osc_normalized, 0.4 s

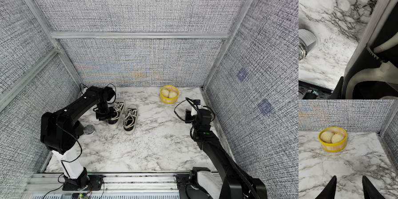R 360 -318 179, 91 -2 -41, -2 -100 1, 40. L 325 216 122, -10 7 -99, 34 -94 -10, 11. Camera -59 -53 800, 64 -1 -77, -1 -100 0

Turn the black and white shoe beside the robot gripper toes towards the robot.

[-0.044, -0.050, 0.031, 0.030, 0.422, 0.004, 0.92, -0.022, -0.228, 0.021, 0.001, 0.004, -0.464, 1.00]
